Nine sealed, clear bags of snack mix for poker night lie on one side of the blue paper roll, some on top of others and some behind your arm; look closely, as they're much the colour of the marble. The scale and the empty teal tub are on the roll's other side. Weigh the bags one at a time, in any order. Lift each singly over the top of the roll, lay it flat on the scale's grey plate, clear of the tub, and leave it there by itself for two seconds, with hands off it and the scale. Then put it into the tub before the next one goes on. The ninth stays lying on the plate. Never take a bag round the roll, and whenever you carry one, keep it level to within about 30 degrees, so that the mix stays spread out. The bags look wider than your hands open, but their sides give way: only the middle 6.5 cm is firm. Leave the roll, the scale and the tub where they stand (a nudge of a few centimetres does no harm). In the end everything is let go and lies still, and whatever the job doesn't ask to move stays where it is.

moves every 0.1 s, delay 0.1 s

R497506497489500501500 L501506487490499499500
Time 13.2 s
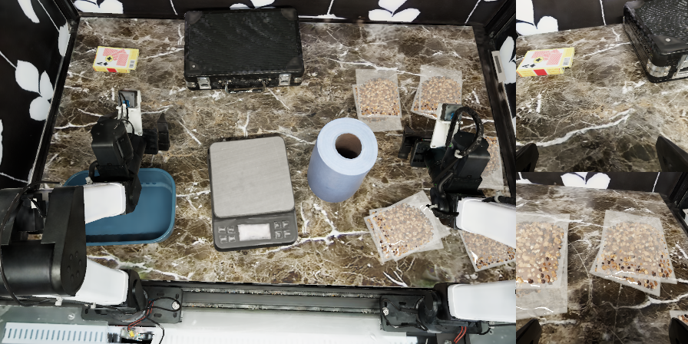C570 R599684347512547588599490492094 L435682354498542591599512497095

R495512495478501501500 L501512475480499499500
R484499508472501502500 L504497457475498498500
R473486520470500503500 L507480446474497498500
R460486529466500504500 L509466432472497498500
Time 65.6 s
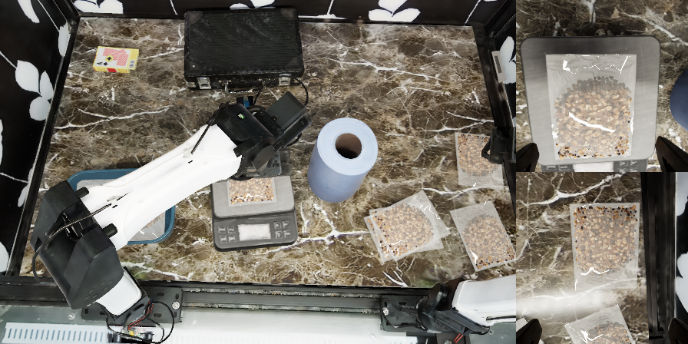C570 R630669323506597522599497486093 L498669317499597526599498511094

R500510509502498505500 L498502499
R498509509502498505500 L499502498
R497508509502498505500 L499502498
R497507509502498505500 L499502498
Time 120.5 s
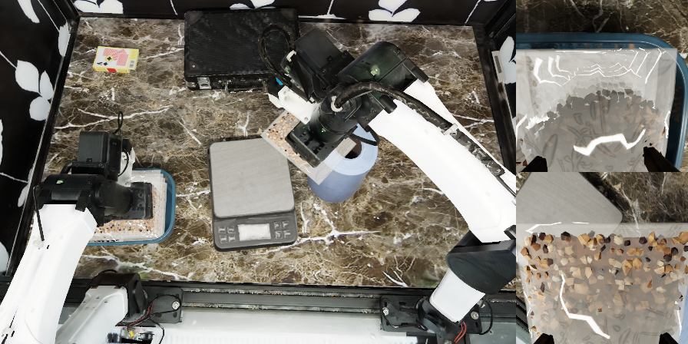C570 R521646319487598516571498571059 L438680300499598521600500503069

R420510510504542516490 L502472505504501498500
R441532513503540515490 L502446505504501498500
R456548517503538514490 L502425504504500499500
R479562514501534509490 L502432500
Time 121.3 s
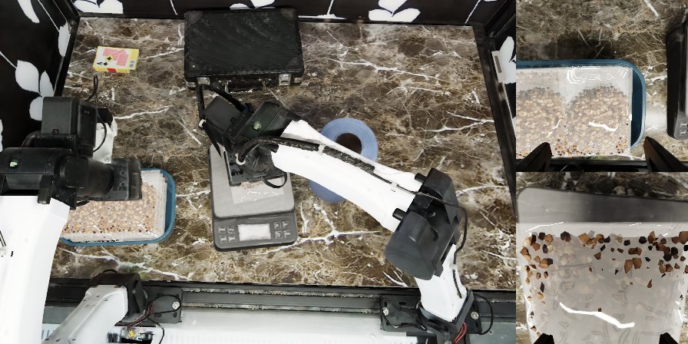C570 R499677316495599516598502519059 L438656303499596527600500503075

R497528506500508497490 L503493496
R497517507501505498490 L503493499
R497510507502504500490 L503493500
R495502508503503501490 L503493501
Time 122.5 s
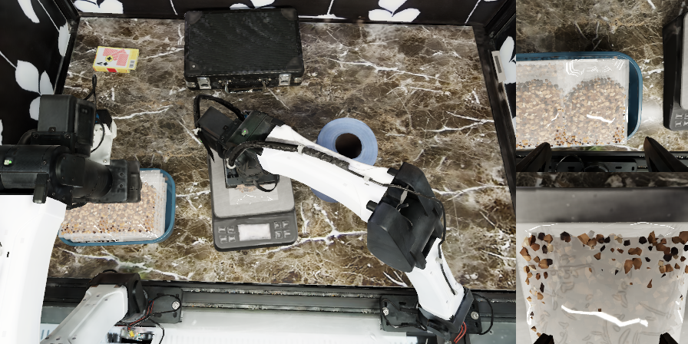C570 R498686318500599515599499511059 L438654301500597524600499502075

R500500502
hold
hold
hold
R501500500500500500536
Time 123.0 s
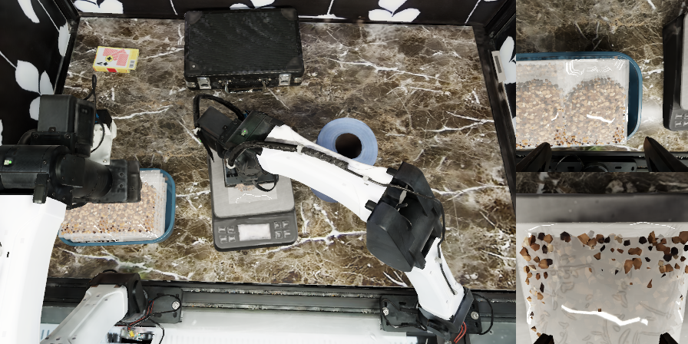C570 R498687318499599516599499511059 L438654301500597525600499503075

R501500500500500500536
R510492494497500496523
R519484488494500492500
R518458488495500492500
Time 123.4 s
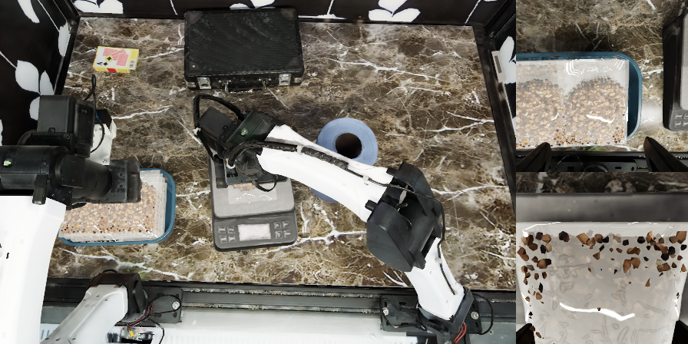C570 R498686318501599515599498511093 L438654301500597525600499503075

R515437490496500494500
R511429488500500500500
R513433482502500503500
R516453477502500503500
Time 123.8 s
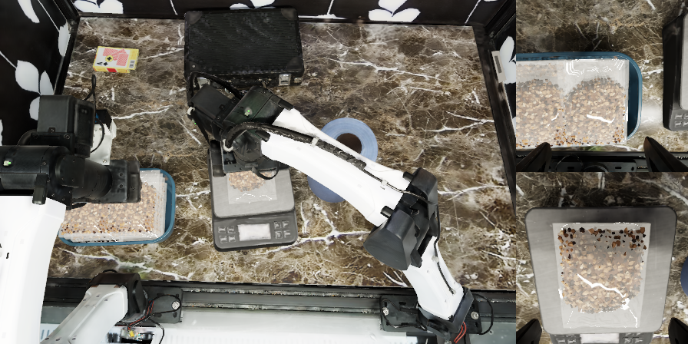C570 R499669318500599516599498511093 L438654301500597525600499503075

R510456479503500506500
R508463484504500507500
R508473487503500505500
R507483491501500503500
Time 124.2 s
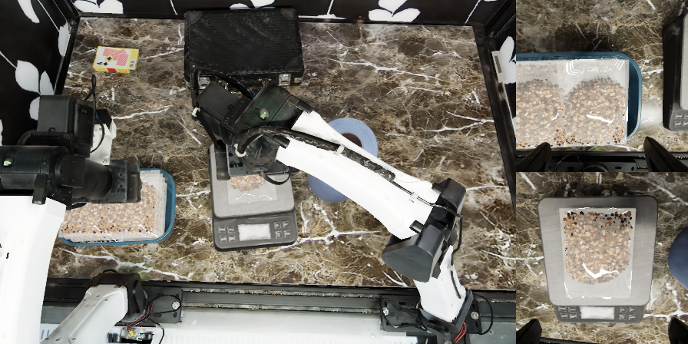C570 R501659313497598518599501511093 L438654301500597525600499503075

R503487494
R502488495
R502488495
R501488495
R501488495
R501488495
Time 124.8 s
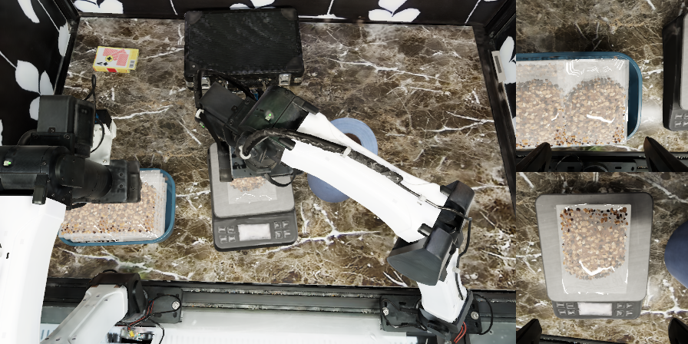C570 R502658312497598518599502510093 L438654301500597525600499503075

R501490496
R501495497
hold
R500503499
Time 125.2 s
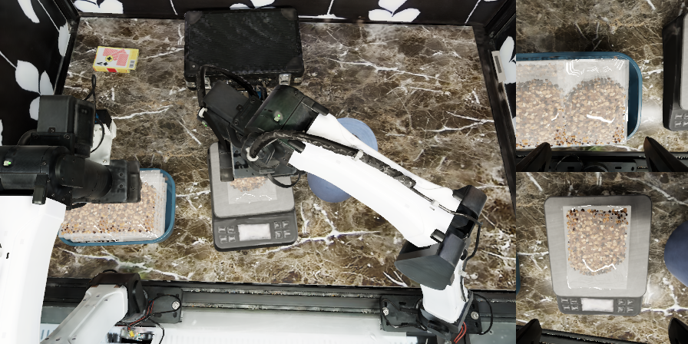C570 R502655311494598520599504511093 L438654301500597525600499503075

R499503499
R499502500
R499502500
R499502500
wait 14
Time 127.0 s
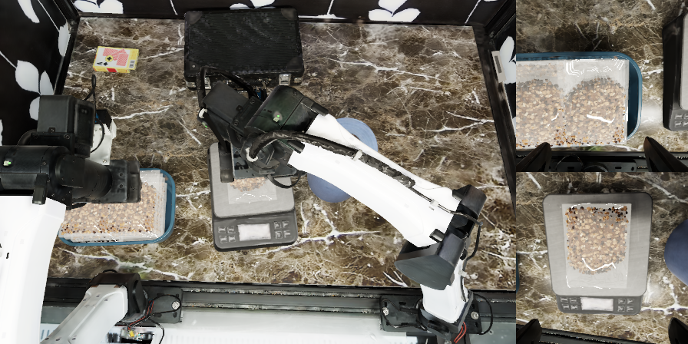C570 R502655311494598519599504511093 L438654301500597525600499503075

hold
hold
hold
hold
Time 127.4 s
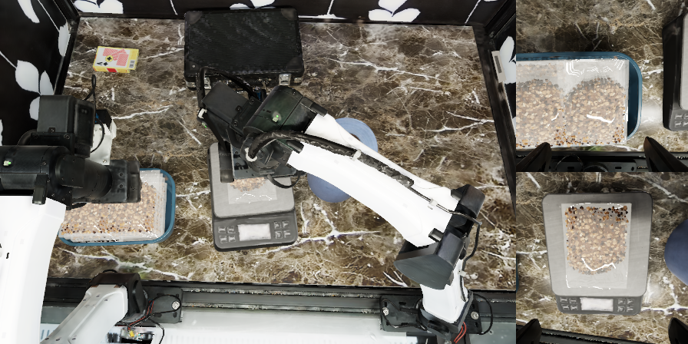C570 R502655311494598519599504511093 L438654301500597525600499503075

hold
hold
hold
hold
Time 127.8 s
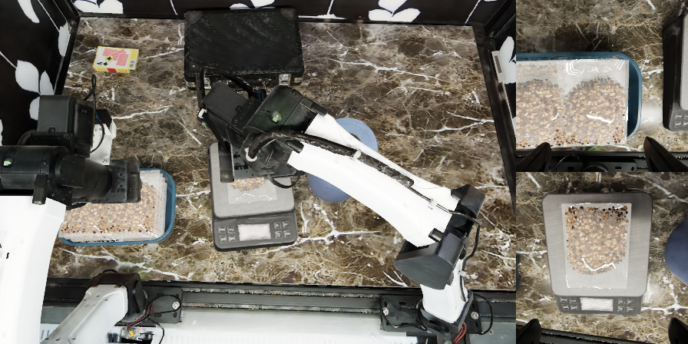C570 R502655311494598519599504511093 L438654301500597525600499503075

done
